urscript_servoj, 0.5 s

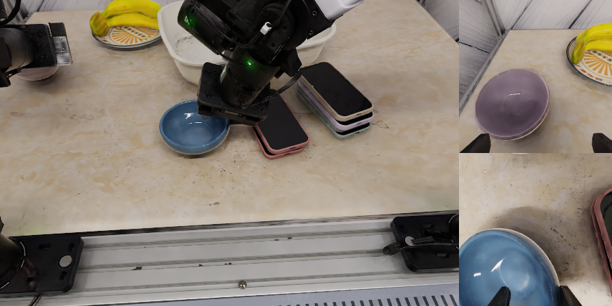R joints 59 101 57 -20 8 62, 229 18 54, 36 30 -88, -3 -94 -33, 39. L joints 3 85 25 33 -9 0, 383 352 110, 88 20 -44, 18 -98 -8, 87. Camera -155 14 410, 65 -2 -76, -5 -100 -2
servoj([1.0252, 1.7599, 0.9908, -0.3436, 0.1389, 1.0828]) # right
rq_move(140) # right
servoj([0.0602, 1.4762, 0.4309, 0.5729, -0.1545, 0.0056]) # left
rq_move(0) # left

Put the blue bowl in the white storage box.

servoj([1.0132, 1.7855, 0.9720, -0.3451, 0.1380, 1.0654]) # right
rq_move(139) # right
